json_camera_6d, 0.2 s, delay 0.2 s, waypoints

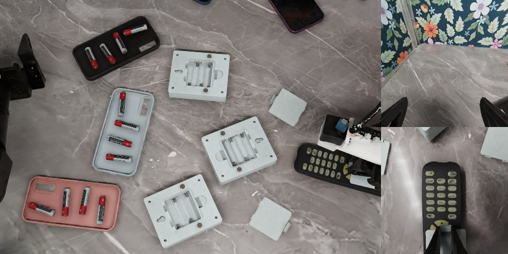R 258 60 703, -31 23 92, 32 -89 33, 13. L -308 -127 718, -16 -81 57, 99 -16 5, 95. Camera 723, -3 -35 -94
{"right": {"position": [0.258, 0.060, 0.703], "rotation": [-0.895, -0.398, -0.203, 0.320, -0.887, 0.332], "gripper": 0.013}, "left": {"position": [-0.308, -0.127, 0.718], "rotation": [-0.046, -0.567, -0.822, 0.987, -0.155, 0.051], "gripper": 0.095}}

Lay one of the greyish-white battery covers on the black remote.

{"right": {"position": [0.255, 0.060, 0.702], "rotation": [-0.887, -0.389, -0.248, 0.300, -0.894, 0.332], "gripper": 0.007}, "left": {"position": [-0.308, -0.127, 0.718], "rotation": [-0.046, -0.567, -0.823, 0.987, -0.155, 0.051], "gripper": 0.095}}
